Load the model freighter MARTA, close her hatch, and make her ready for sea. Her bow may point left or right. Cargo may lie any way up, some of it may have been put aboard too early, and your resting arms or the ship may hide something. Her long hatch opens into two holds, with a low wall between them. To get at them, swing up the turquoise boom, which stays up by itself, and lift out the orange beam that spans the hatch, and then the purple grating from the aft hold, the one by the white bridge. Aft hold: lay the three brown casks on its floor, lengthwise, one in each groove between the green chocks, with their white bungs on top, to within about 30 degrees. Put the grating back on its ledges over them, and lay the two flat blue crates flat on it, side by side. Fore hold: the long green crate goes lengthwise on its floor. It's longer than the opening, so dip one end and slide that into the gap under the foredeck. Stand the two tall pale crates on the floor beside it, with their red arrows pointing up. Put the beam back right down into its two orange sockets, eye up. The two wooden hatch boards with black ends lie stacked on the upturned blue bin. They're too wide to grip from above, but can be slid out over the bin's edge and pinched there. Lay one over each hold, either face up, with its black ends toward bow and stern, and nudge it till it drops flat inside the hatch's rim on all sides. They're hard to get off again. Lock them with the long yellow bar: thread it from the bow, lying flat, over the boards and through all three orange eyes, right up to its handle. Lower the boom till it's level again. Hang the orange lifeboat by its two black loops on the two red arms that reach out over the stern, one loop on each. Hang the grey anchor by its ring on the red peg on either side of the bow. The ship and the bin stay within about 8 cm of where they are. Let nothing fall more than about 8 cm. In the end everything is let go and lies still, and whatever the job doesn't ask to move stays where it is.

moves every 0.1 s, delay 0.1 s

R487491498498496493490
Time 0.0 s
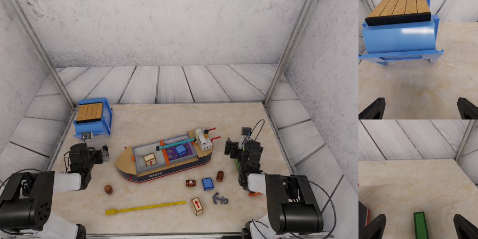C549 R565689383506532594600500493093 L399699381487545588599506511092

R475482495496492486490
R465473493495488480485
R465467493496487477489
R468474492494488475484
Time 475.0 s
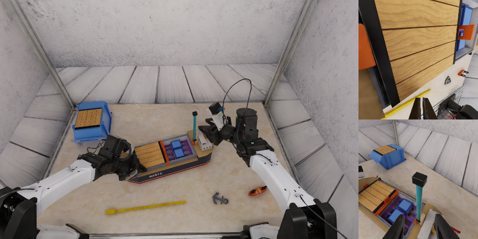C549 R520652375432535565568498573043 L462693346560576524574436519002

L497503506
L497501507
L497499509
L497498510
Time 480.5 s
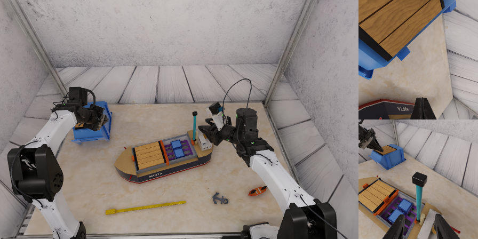C549 R520652375432535565568498573043 L412676405522579557531439573000

L471498531503483500500
L465499537503480500500
L472500528502484500500
L471501528502484500500
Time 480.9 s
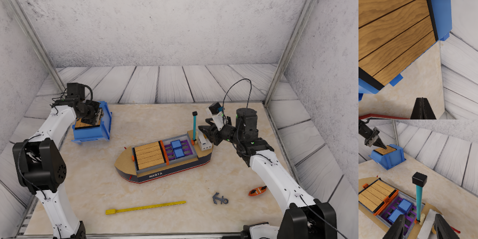C549 R520652375432535565568498573043 L404677413514579560520439576000

L470502530503483500500
L466503536503481500500
L472505525502484500500
L473505524502485500500
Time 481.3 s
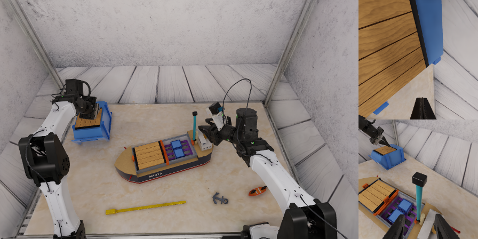C549 R520652375432535565568498573043 L397679422506578563510437577000

L474503523502485500500
L473501528503485500500
L474504523502486500500
L478507516500487500500
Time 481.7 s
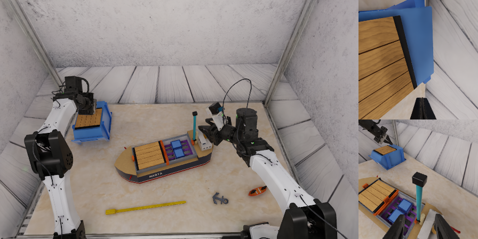C549 R520652375432535565568498573043 L391679430500576566501434576000

L484506508499490500500
L486504507500491500500
L486503506500492500500
L485503508500492501500
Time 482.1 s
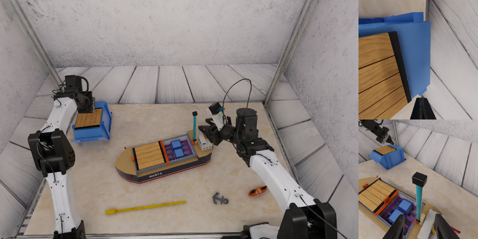C549 R520652375432535565568498573043 L389680433497576565496435575000

L485505508500492501500
L486506507500493500500
L486506506500493500500
L486505506500493500500
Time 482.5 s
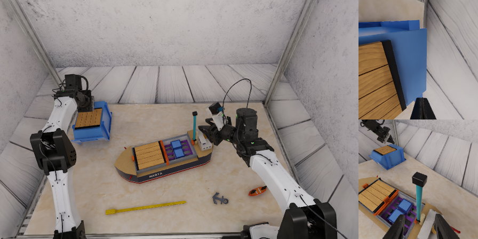C549 R520652375432535565568498573043 L386680435494575566493434575000

L488504504500494501500
L491503503499495501500
L493503501499496501500
L493503501500496501500
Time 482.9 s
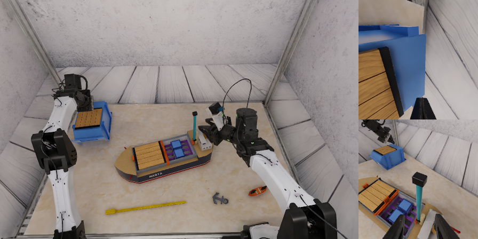C549 R520652375432535565568498573043 L385680436493575566492434574000

L493504500499496501500
L493505500499496501500
L494504500499497500500
L496503500
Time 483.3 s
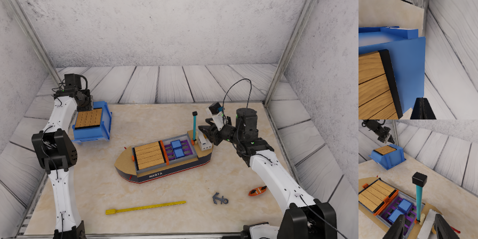C549 R520652375432535565568498573043 L384681436491575565491434575000

L497501500
L499499501
L500498501
L501498501
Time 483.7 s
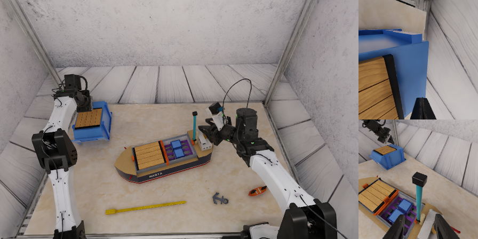C549 R520652375432535565568498573043 L383682436490576565489434575000

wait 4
L500505500
L500508500499500500500
L499512499498500500500
L499515499
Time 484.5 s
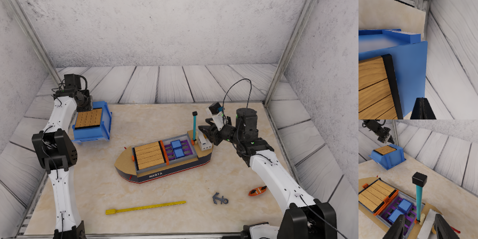C549 R520652375432535565568498573043 L383682436490576565489435575000

L499515499497500500500
L499515499
L498514499498499500500
L498511499
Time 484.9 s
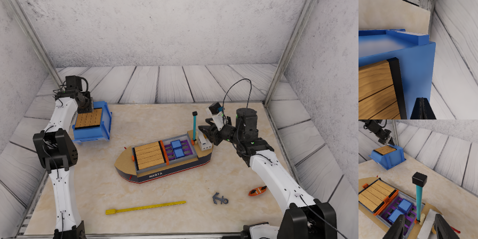C549 R520652375432535565568498573043 L383685436491577563489436576000

L498511499498499500500
L498512499
L498510500
L498508500
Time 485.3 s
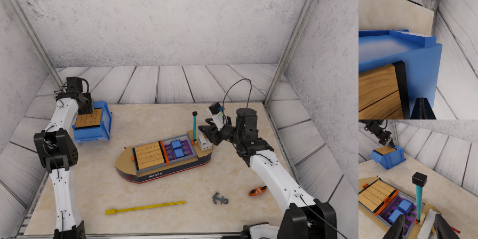C549 R520652375432535565568498573043 L383687436491578562489438577000

L498507500
L498507500
L498507500
L498507500
L498506499
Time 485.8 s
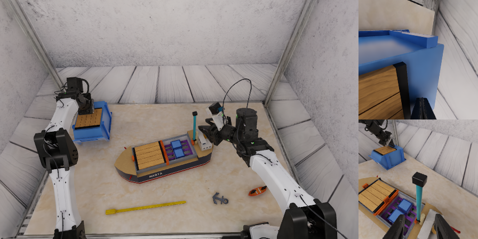C549 R520652375432535565568498573043 L383688436491578561489438578000

L498503500
L499503498
L500503497
L500503497
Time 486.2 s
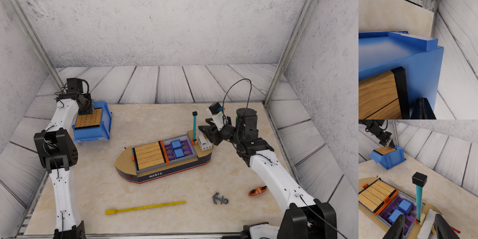C549 R520652375432535565568498573043 L382688437490577563489436576000

L501503496
L501503496
L501503496
L501503496
L501503496
L501503496
L501500495
L501498495
L501497494
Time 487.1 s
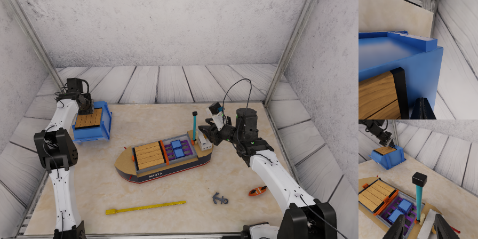C549 R520652375432535565568498573043 L382688437490577563489436576000

L501496491
L502496489
L502496489
L502496490
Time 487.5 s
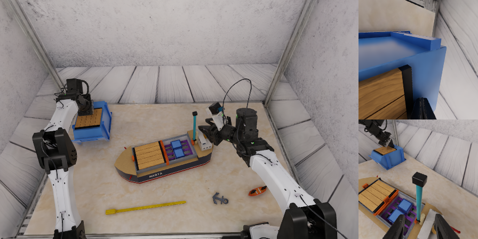C549 R520652375432535565568498573043 L383688434490578562488437577000

L502496491
L502496491
L502496491
L502496490
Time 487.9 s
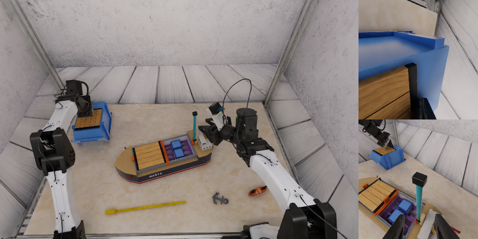C549 R520652375432535565568498573043 L383688432490577562488437577000

L502496490
L502496490
L502497490
L502497492
